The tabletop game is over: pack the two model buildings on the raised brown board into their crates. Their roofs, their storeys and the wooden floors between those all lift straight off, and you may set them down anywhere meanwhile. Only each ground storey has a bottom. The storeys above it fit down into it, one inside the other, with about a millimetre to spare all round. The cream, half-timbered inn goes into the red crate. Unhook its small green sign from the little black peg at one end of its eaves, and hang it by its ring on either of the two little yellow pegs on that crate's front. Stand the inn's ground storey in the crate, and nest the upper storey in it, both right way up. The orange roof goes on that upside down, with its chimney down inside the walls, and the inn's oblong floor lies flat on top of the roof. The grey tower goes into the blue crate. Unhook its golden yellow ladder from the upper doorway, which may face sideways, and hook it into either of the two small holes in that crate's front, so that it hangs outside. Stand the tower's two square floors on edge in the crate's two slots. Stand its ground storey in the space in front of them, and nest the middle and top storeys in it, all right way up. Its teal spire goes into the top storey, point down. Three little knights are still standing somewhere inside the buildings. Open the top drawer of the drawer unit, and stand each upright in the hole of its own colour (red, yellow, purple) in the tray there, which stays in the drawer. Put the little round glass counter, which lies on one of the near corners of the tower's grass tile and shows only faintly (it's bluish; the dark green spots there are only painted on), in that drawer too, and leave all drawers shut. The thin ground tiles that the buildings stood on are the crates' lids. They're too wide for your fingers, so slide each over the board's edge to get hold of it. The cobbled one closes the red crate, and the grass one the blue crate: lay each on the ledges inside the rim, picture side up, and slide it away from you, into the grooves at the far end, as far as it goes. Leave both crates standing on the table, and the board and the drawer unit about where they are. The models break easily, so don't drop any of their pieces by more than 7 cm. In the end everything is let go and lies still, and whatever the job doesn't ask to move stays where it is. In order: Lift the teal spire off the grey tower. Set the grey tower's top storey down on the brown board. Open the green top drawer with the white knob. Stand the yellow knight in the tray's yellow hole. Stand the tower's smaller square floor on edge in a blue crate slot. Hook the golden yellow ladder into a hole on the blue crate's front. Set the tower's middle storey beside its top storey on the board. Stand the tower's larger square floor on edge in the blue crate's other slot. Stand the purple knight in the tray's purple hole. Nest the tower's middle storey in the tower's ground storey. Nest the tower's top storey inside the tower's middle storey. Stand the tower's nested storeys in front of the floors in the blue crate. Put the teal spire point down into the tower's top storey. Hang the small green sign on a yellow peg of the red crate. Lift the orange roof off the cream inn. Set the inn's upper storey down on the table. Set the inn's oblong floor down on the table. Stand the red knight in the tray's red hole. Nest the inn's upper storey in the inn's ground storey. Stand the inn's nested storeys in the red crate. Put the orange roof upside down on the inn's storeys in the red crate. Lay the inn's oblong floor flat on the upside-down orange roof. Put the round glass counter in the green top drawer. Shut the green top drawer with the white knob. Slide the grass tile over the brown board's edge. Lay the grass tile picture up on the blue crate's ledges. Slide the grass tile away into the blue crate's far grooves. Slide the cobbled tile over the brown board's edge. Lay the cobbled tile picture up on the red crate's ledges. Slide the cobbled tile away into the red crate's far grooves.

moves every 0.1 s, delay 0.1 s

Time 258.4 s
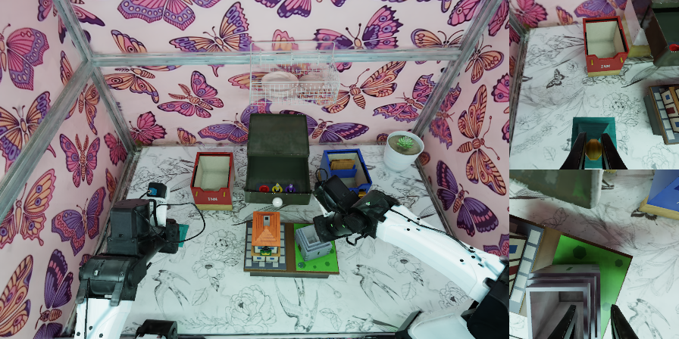C551 R545687346488593535595501530032 L446660338509566575599500488013

R499511502
R500509501
R499505501
R500505500
R501505499
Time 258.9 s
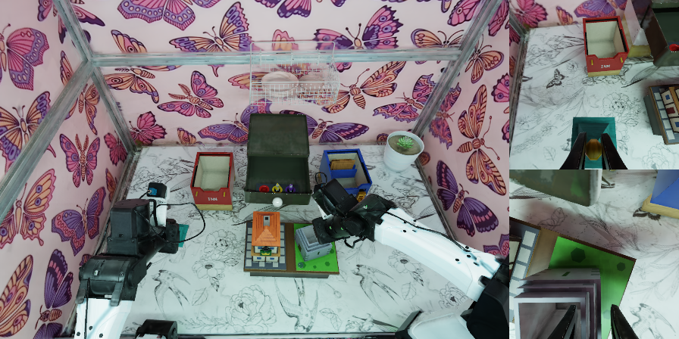C551 R545690347488592536596501529032 L446660338509566575599500488013

R501505498
R501503499
hold
hold
hold
